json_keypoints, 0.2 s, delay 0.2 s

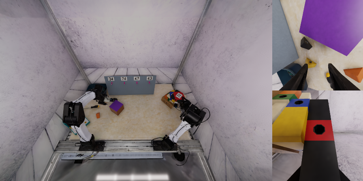R 397 -545 141, 100 3 -1, 1 -2 100, 30. L 395 244 103, 27 -23 -93, -94 16 -31, 50. Camera -142 -67 893, 66 0 -75, 0 -100 0
{"right": {"points": [277.0, -548.8, 141.7, 396.7, -544.2, 115.6, 397.2, -545.0, 165.7]}, "left": {"points": [363.0, 272.0, 214.9, 362.4, 249.6, 92.0, 427.9, 238.1, 113.6]}}

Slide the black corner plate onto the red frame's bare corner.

{"right": {"points": [277.0, -549.0, 141.9, 396.8, -544.5, 130.7, 397.0, -544.8, 150.7]}, "left": {"points": [421.8, 272.2, 178.0, 422.4, 204.9, 72.7, 485.5, 234.8, 77.2]}}
